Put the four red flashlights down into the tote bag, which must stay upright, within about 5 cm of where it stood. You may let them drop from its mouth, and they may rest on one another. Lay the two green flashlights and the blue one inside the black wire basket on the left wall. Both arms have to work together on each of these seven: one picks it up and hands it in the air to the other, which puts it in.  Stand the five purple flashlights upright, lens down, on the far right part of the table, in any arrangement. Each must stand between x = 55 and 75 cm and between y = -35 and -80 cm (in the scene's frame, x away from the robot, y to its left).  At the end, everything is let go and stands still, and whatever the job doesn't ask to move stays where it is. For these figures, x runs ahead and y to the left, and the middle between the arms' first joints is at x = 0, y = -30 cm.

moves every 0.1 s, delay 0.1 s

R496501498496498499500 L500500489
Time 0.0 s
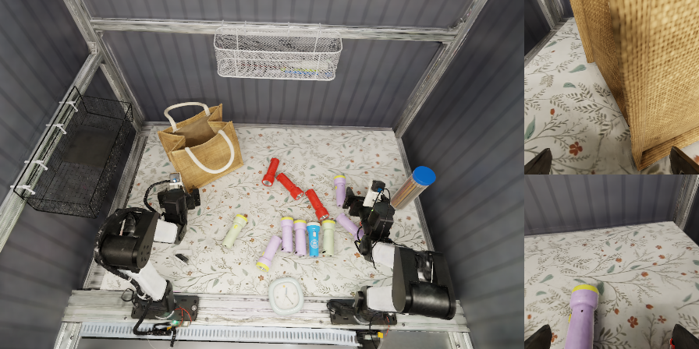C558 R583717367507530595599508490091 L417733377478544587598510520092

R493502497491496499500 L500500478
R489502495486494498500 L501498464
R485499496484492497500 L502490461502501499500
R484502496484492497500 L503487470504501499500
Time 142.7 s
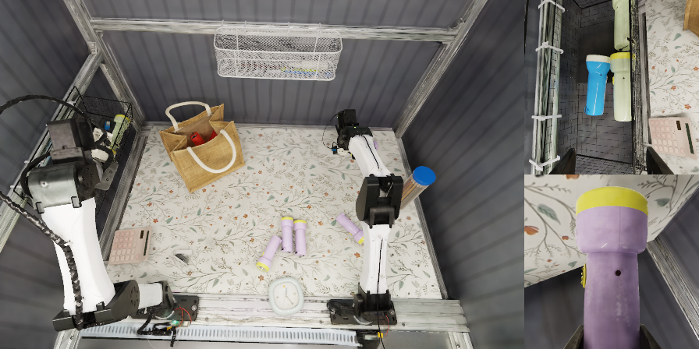C558 R601714412574560531492463592037 L390643343452569554581559497053

R513483500485495481490
R512484498486496482490
R511483499486496483490
R511483501486497483490
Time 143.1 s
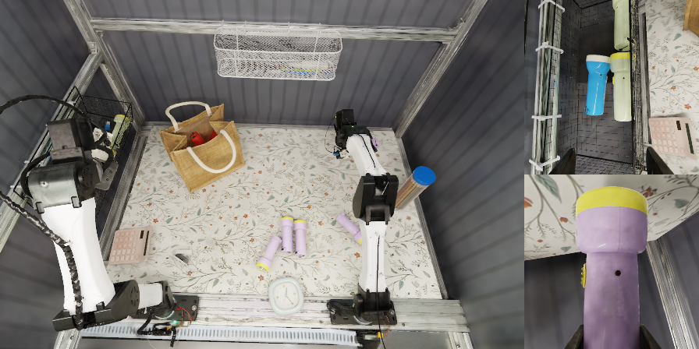C558 R603714414579554528481479596037 L390643343452569554581559497053

R511485501485497483490
R512486499484497482490
R510486496488498485490
R508485494492500489490
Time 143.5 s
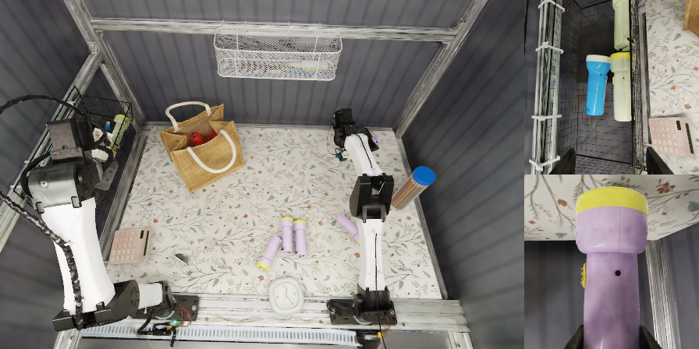C558 R605715416584548525474494596037 L390643343452569554581559497053

R506483495496501492490
R506484495498502493490
R505484495499502494490
R505485495499502494490
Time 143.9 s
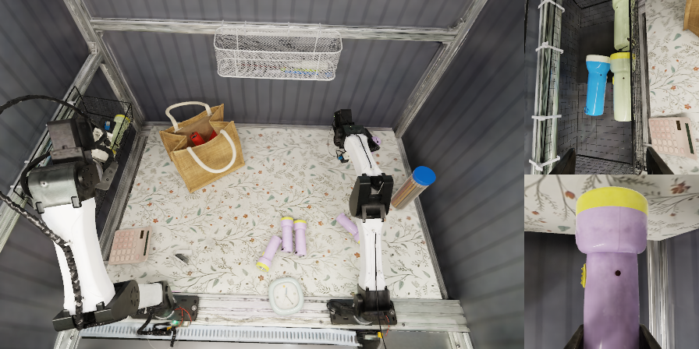C558 R606714416585546524473500596037 L390643343452569554581559497053

R504486496499502495490
R503489497500501497490
R502492498
R501499498
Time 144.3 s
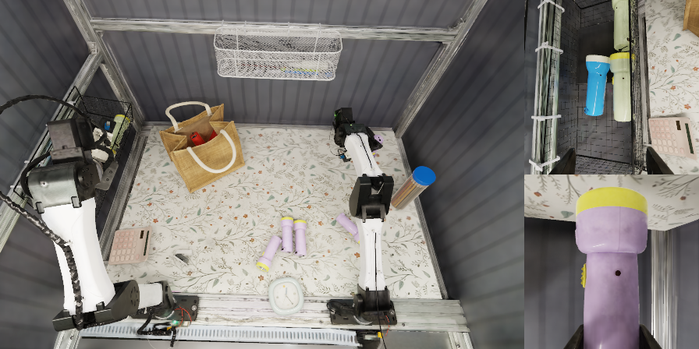C558 R607711415587543523474501597037 L390643343452569554581559497053

hold
hold
R500498499
R500496500
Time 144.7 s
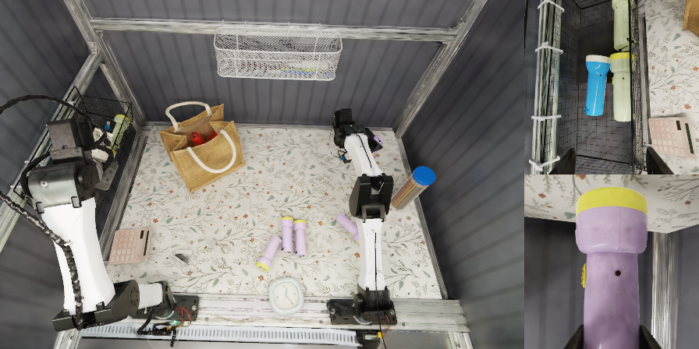C558 R607712415588543522474503597037 L390643343452569554581559497053

R500494501
R500492502
R500492502
R500493501
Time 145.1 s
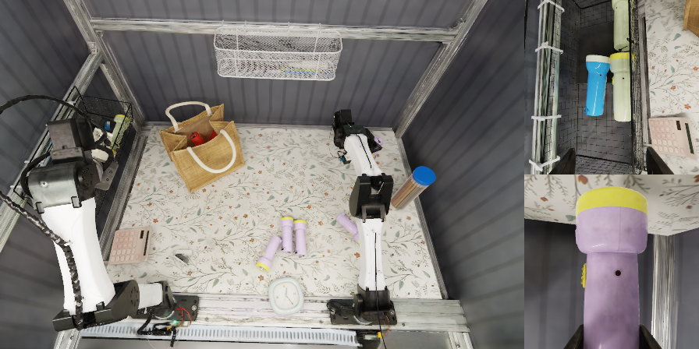C558 R607713415588543522474504597037 L390643343452569554581559497053

R500493501
R500494501
R500497501
hold
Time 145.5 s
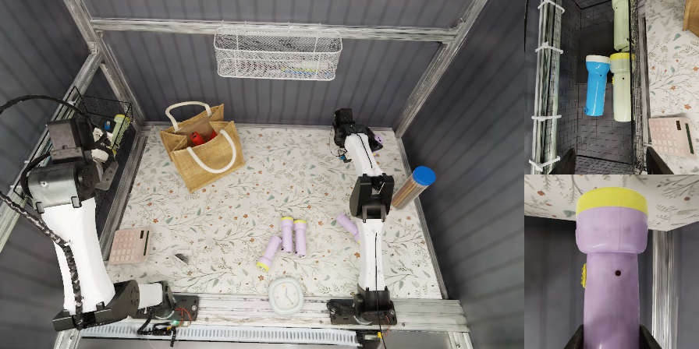C558 R607711415588542523474502597037 L390643343452569554581559497053

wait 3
R499507501
R499513501
R499519501
R499526499
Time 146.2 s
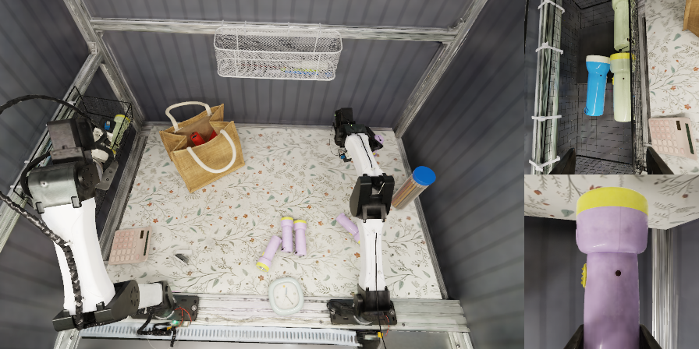C558 R607712415588542523474501597037 L390643343452569554581559497053

R499523499
R499519500
R499511501
R499509500
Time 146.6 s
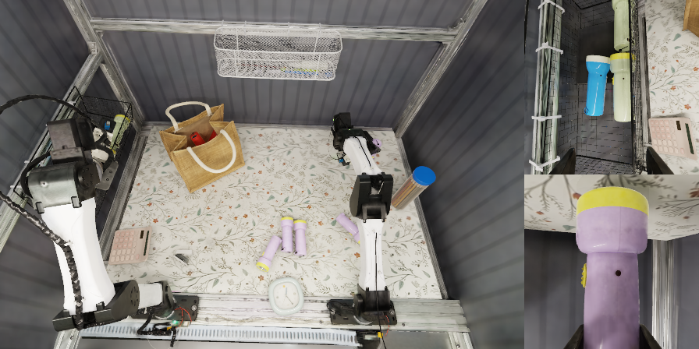C558 R607716415588542523474501597037 L390643343452569554581559497053

R499509499499500500521
R499509498499500500521
R499509498498500500520
R499509497
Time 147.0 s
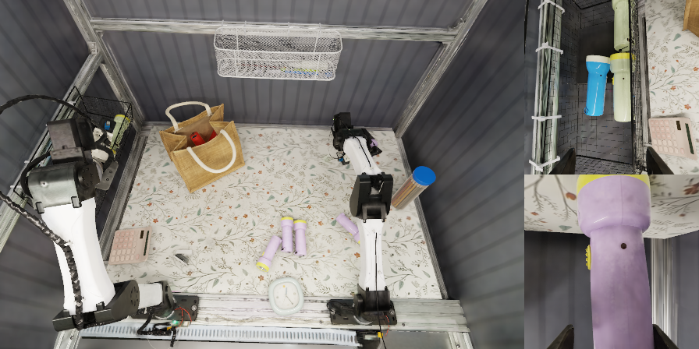C558 R607717416588542524474500597057 L390643343452569554581559497053

R499507497
R499507497
R492501496
R485494495
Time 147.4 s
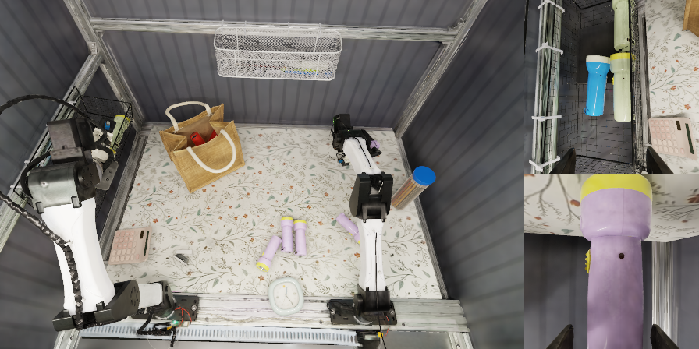C558 R607718415588542523474501597057 L390643343452569554581559497053

R476487489500501501500
R468480485502501502500
R467483473504502507500
R471487462504504510500
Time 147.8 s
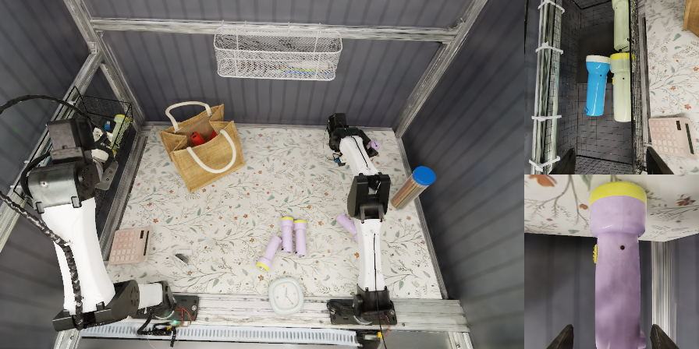C558 R600716412587544523475500597057 L390643343452569554581559497053

R483489467504505510500
R487495467506506513500
R488505463506507516500
R488512461504506516500
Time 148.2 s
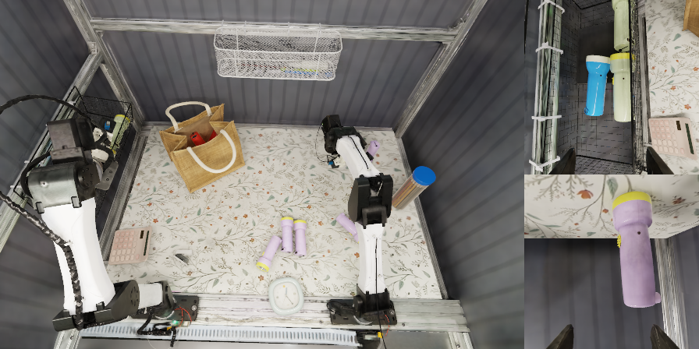C558 R595712403584550522479493597057 L390643343452569554581559497053

R486509462507509518505
R483507462508511520505
R483507470507509517500
R482508469504512517500
